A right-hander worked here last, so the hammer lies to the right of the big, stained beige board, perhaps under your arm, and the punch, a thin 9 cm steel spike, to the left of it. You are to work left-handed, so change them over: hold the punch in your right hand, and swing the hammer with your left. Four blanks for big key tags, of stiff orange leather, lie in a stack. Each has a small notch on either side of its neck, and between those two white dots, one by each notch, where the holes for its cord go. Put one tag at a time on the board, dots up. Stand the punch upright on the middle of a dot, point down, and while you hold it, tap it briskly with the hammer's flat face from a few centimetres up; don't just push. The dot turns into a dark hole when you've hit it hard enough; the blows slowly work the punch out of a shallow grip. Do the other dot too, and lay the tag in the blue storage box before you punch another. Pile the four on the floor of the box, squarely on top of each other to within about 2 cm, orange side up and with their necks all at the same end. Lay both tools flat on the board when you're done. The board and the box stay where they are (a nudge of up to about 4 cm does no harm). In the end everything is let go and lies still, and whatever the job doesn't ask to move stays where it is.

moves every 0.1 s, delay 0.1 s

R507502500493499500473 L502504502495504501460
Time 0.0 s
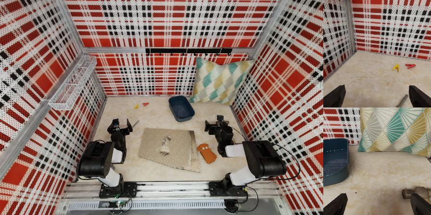C550 R591692382500525597600496500087 L434683375477506597597496523087

R515504499487499500473 L505508504489507503460
R531506499473497499486 L512516510477516506466
R542506499462496499500 L516522516467523508486
R547515495450493499500 L521533517458530509493
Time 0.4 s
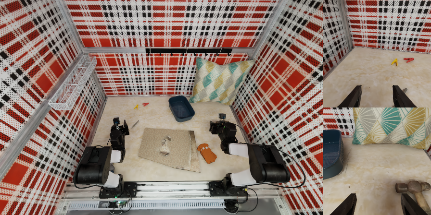C550 R601691384503541591600495499061 L435682378486518597599503514035

R544531484441491500500 L525548512449533510500
R540546473434489502500 L529560504444535510500
R540552465430490504500 L529563498442536510500
R529542462441491504500 L527562492442535510500
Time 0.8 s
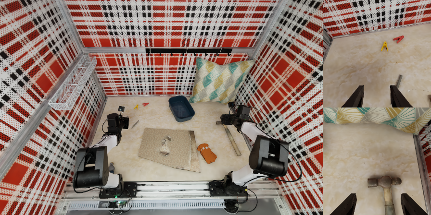C550 R620694389503580560600493504061 L440689389508557582597514481035

R518530460452492504500 L525557487444534509500
R503518460468493503500 L521545482453529507500
R497509469480495503500 L519534476462524505500
R496504477488497502500 L514522472474516502500
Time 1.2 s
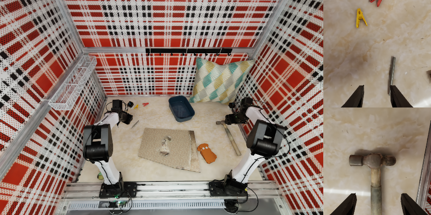C550 R625700383498596529599499512061 L444702393518587546587508451035

R499500486493499501500 L510512476483509500500
R501499492496499500500 L506506482490505499500
R502498495 L506502490494503498500
R502498497 L505501495496503498500
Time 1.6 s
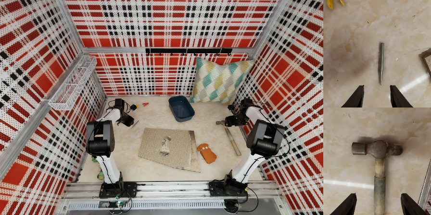C550 R625700380497597524599500513061 L445705388519592534584503445035

R501499498 L505500497497502498500
L505500498498502498500
L504501498
L503501499
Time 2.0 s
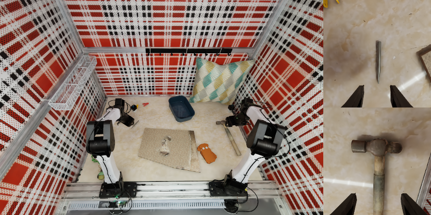C550 R625700379497597523599500514061 L446704387521593531583500444035

hold
hold
hold
hold
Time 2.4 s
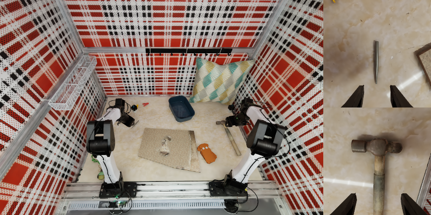C550 R625700379497597523599500514061 L446705387522593531582499443035

R500512501492501499490 L502503504496500504500
R501522502484501498490 L504507507491500507500
R501534502479502498494 L509518513480499515500
R498540497478502498500 L511528513470498522500
R495535492484501499500 L505532504473496521500
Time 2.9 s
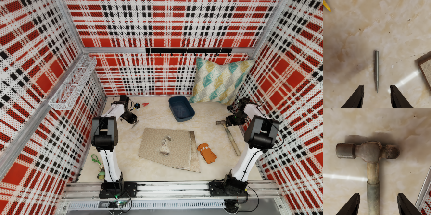C550 R627709382499600508599500513051 L452707396515597520580500440035

R495528491490501499500 L496531488478495517500
R496517493496501499500 L486524474483494512500
R496513496 L482517483491494508500
R496511496 L486513491496496506500
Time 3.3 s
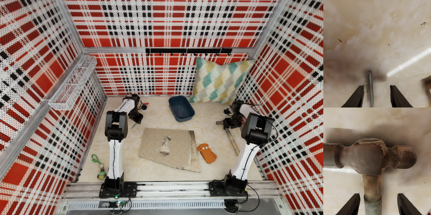C550 R627716381500600501599500512051 L455716395504600503580499441035

R496508498 L488512494497497505500
R495506497 L488511493497497504500
R495506496 L489510493497497504500
R494506496 L489509493497497504500
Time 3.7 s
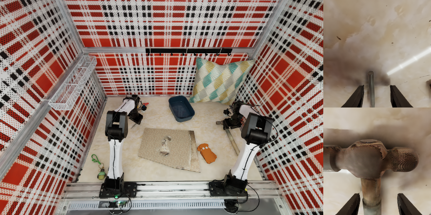C550 R627717381500600502599499512051 L455717396503600503581499441035

R494505495 L489509493497497503500
R495504496 L490509493497497503500
R497502498 L490509493497497503500
L491507494497497503500
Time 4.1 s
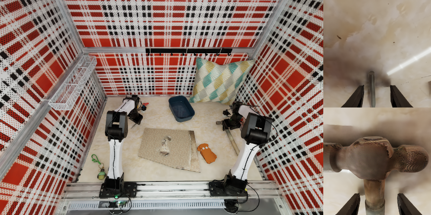C550 R626718380500600501599500512051 L453718395502600502581500442035

L494505496498498502500
L497502497
L498502497
L498502497
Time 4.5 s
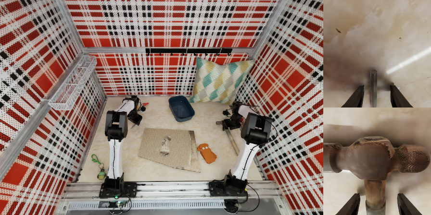C550 R626718380500600500599500512051 L453719395501600502582500443035

L498502497
L498502497
L498502497
L498502497
L498502497
L498502497
L498502497
R499500500499500500460 L498502497499500501466
R500500500500500500460 L498502497499500501466
R500500500500500500469 L499499498499500500486
R501500501500500499478 L500499498499500500494
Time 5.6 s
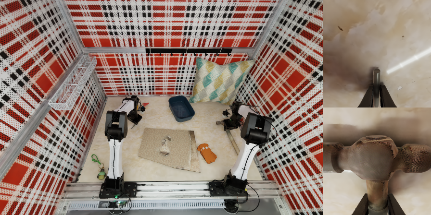C550 R626718380500600500599500511023 L452719394500600502582501443007

R501500501500500499478 L501499498499500500494
R501499501500500499478 L501499498499500500494
L501499498
L501499498
L500499498
L500499498
R501491501 L501492498
R501483501 L501485498
R499464500 L501467498
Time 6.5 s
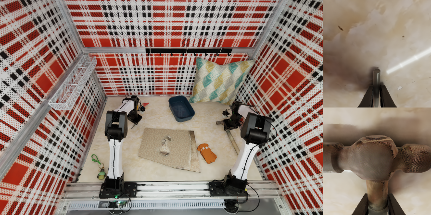C550 R626718380501600499599500512023 L452719394500600500582500443008

R497447500 L502451501
R479444499504504501490 L504445502503500499493
R462446496505506501490 L505446498504499498493
R437457488505510502490 L506457487504497498493
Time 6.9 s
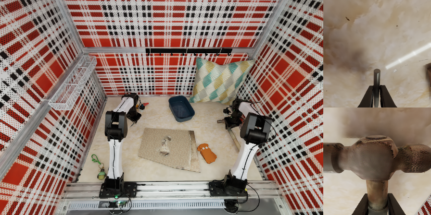C550 R623710379503600495599498511023 L451711392498600496583499444008

R423464483506513502490 L509462485506496498493
R418472481506516502490 L510467483507496498493
R419476484507519502490 L511473484508495498493
R422479488508521502490 L513478486509495498493
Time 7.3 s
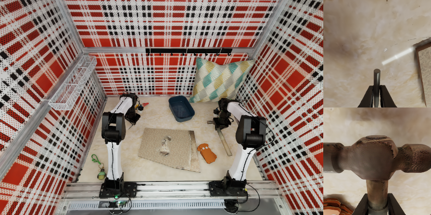C550 R596705372504600492600496505023 L451705383498600492586498449008

R422479489509522503490 L515479488509495498493
R422479489510522503490 L515479491510495498493
R421479489510523504490 L514478492511495497493
R420479488509523504490 L513479490511495497493
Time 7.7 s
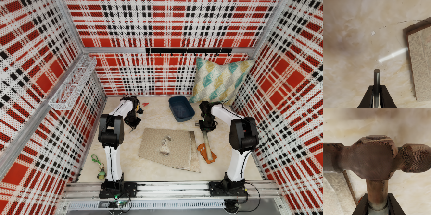C550 R570705366506600493599493492023 L453705374498600492588498453008

R421480488508523505490 L514479490511495497493
R420480490508524505490 L514480490510495497493
R420482491507524505490 L515481490510495497493
R420487490504523504490 L514483489509494497493
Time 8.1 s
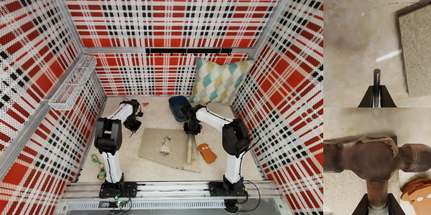C550 R544703360505600498597495477023 L455703366497600493591499458008

R421491486502523504490 L514483488509494497493
R424491485501522503490 L514483489510494497493
R427490484501522503490 L514483489510495497493
R446501488501519503490 L513483494509496497493
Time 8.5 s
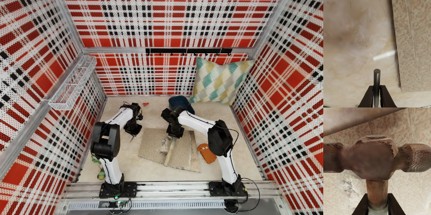C550 R516704355504600499593496463023 L457702358497600493593500464008

R465513491501516503490 L512484499509497497493
R488521496500512502490 L510486505508498497493
R497523503501509502490 L509488507508499497493
R499516506502506503490 L508487509508500497493
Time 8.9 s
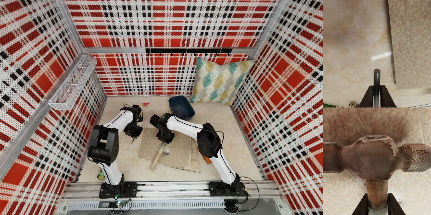C550 R508712350505600498589494454023 L458701356497600494594501467008

R498508507502504504490 L508487509508501496493
R497500508503503504490 L508487509508501496493
R498500507502503504490 L508487509508501496493
R498500507502503504490 L507488508507501497493
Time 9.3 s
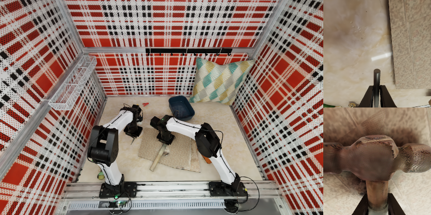C550 R508714350506600497588494454023 L458700356498600497595501467008

R498500507502503503490 L506493506504501498493
R498500507502503504490 L504498503
R498500507502503504490 L503499502
R498500507502503503490 L502499502
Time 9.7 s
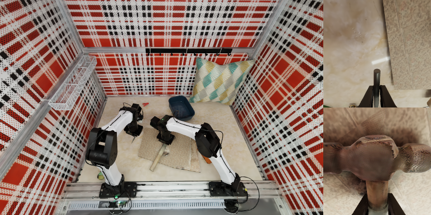C550 R508714350505600498588494453023 L459698357499600500594501467008

R498500507502503503490 L501499502
R498499507502502502490 L501499502
R499499507502502502490 L501499502
R499499506502501502490
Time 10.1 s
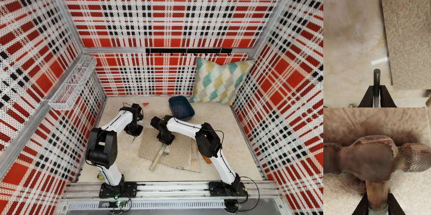C550 R508715350504600497588495452023 L459698357500600501594501467008

R499498505
R500498505
R500498505
R500498504 L499502499
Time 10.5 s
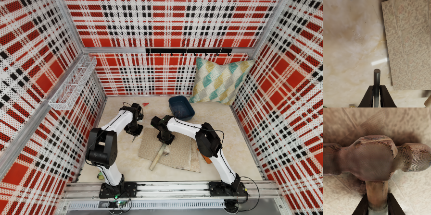C550 R508715351503600497587496451022 L459698358500600501594501467008

R500498504
R500498504
R500498504
R500498503
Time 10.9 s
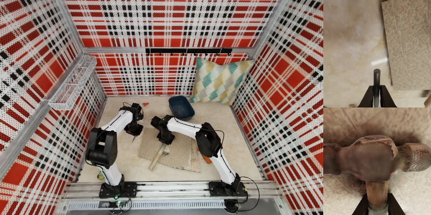C550 R507715351502600497587497451022 L459698358500600501594501467008

R500499503
R500499503
R500499503
R500499503
R500499502
R500499502
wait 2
R500499501501499499540
R500499501501499499540
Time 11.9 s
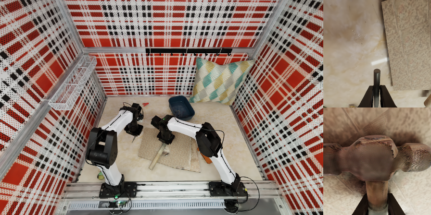C550 R507715352502600499587498451030 L459698358500600501594501467008

R501499498500500499540
R503499485494499498526
R502499481493499498521
R503499482493500498509
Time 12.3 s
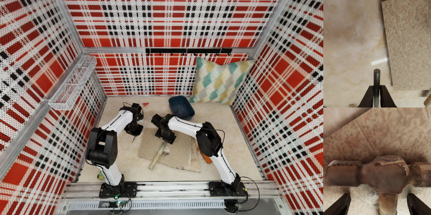C550 R507715357501600505587502450086 L459698358500600501594501467008

R502499483493500498500
R500499486495500499500
R499499491496500500500
R499488496
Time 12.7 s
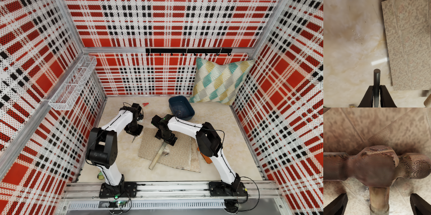C550 R508715353503600500587498451086 L459698358500600501594501467008

R499476500
R507461499501498500500 L510500496500499500493
R517451497501496500500 L520501493500498500493
R542461488501488499500 L542502485500495500493
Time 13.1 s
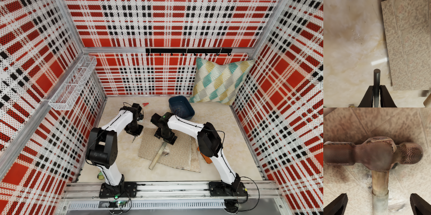C550 R508707352502600499588498452086 L462698357500600501594501466008

R561473484501481500500 L559503478500492500493
R577490480500475499500 L570503474500489500493
R576500485502473501500 L573503474501486500494
R571504488503470502500 L573503477501483500494
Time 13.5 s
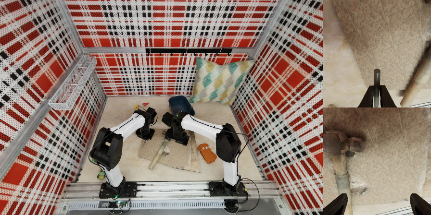C550 R531699343504600496595495468086 L483700348498600499594501467007

R568505488504468503500 L574500481503482499494
R567503489504467503500 L575498483503481498494
R569504488504467503500 L575498481502482499493
R569504488504466502500 L573500480502482499493
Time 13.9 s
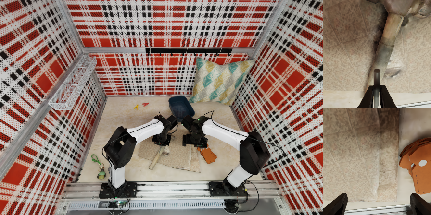C550 R556699336502600497600498494086 L509701341499600500597501476008

R569505486503466501500 L570502478501483500493
R554505490503470501500 L549514482500485500493
R540505493502474500500 L532524489500487500493
R521505497501480499500 L512531495500490501493
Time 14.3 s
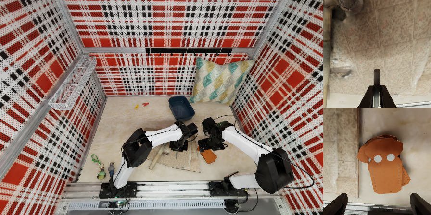C550 R576699332500600500599500517086 L529705333499600500599501485008

R510506499500487499500 L505532503501492500493
R505505500500492499500 L503525503501495499493
R504505500500495499500 L503517504502497499493
R504505500 L504508504502498498493
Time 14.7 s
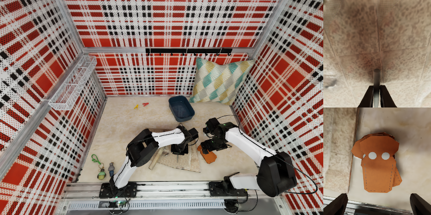C550 R577699332500600500596500528086 L529714333498600499600502490008

R504505500 L503504503
R504504501 L501503502
R502502502 L500503501
R501501502 L499502501
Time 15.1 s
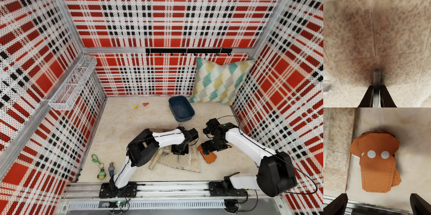C550 R578700331500600499596500529086 L530714334500600500600500491008

L499502501
hold
hold
hold
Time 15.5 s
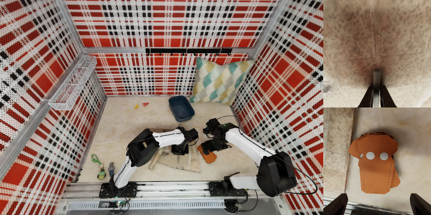C550 R578700332501600500596499529086 L530715334500600500600500492008

hold
L499500501500500501540
L499500501500500501540
L499500500500500501531
L499500500500500501505
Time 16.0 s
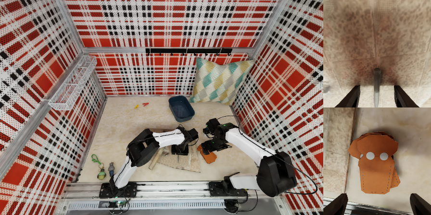C550 R578700332501600500596499529086 L530715334499600500600501492048

hold
hold
hold
hold
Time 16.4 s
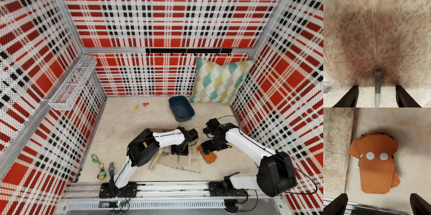C550 R578700332501600500596499529086 L530715333499600500600501492050

L501490501
L502481501
L498466505504502498500
L493455508507505497500
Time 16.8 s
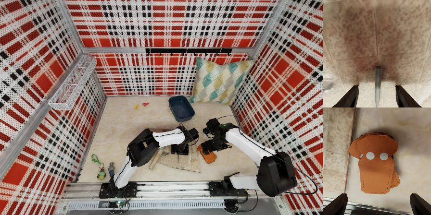C550 R578700332500600500596499529086 L530712334498600500600502492050

L476460521518513493500
L465465535529521488500
L454478548539527486500
L459486560545532483500
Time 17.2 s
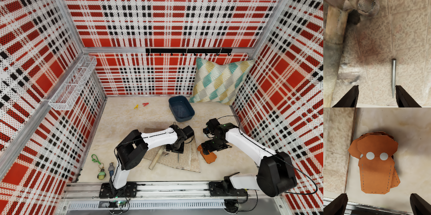C550 R578700332500600500596499529086 L516705338504598517598500479050

L478488557542529484500
L494483552537526485500
L513477540528519487500
L519476527520514489500
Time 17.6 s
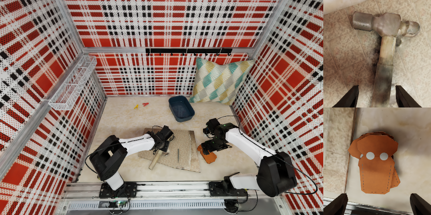C550 R578700332500600500596499529086 L503708348518589541591501458050

L518478517514509491500
L512482512510505493500
L508485508507503494500
L506486506506502495500
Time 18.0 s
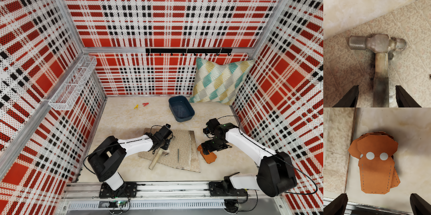C550 R578700332501600500596499529086 L506706351524585547588502452050

L505488505505502495500
L504492503503501497500
L502497502
hold
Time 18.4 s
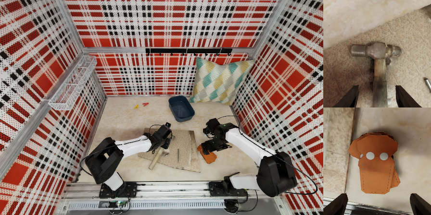C550 R578700332501600500596499529086 L507703353528582551587501451050

hold
hold
R498511503500502500500 L506513503
R496521505500504500500 L510525506499498500500
R495527507501504500500 L510534506
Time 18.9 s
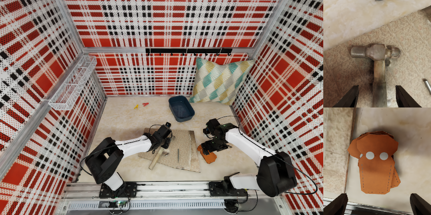C550 R579702331501600500596499528086 L509704354528581551587500451050

R495529510501504500500 L506537503
R494525511502502501500 L503526501
R495520511 L502518501
R495515509 L503511502
